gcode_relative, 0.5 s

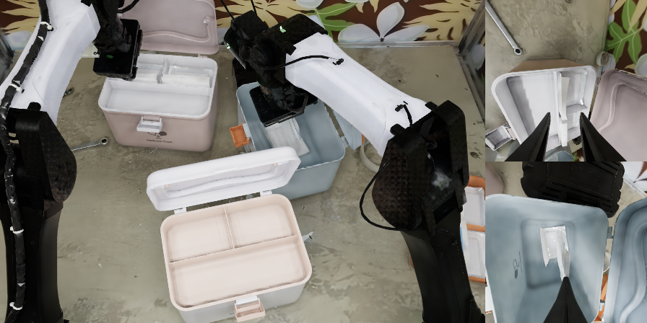R 420 -88 145, 32 -23 -92, 23 -92 31, 1. L 515 210 174, 35 -4 -93, 93 -12 36, 42. Camera -98 16 789, 54 -2 -84, -3 -100 0

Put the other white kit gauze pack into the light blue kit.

T1 G91 G1 X1.1 Y5.5 Z-22.1 A6.4 B1.8 C0.0 S0.0
T2 G91 G1 X0.0 Y0.0 Z0.0 A0.0 B0.0 C0.0 S42.3
